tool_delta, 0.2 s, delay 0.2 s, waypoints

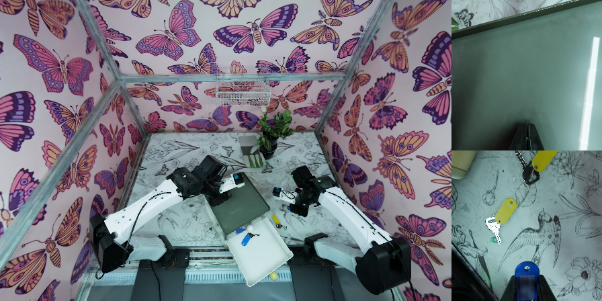R 289 789 322, -9 99 8, 42 -4 91, 20. L 6 679 331, 58 80 14, 22 1 -97, 0. Camera 902, -1 77 64, 100 1 0

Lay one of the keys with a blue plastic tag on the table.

R506529552499499501496 L493502501499497499500
